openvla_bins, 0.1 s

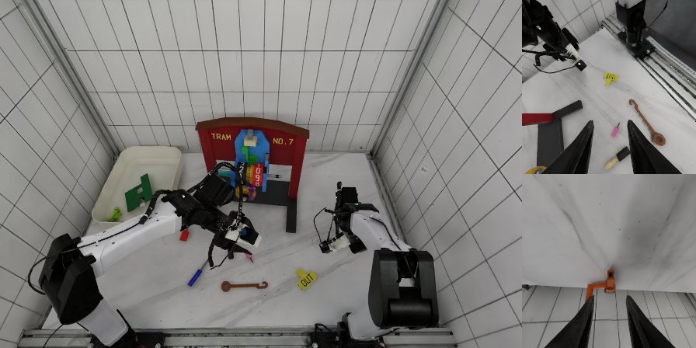R 320 218 881, 44 46 77, -24 -77 60, 41. L -26 192 753, 72 56 41, -45 83 -34, 45. Camera 880, 0 -64 -76

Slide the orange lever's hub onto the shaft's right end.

129 130 131 128 128 128 78 128 128 128 128 128 128 124
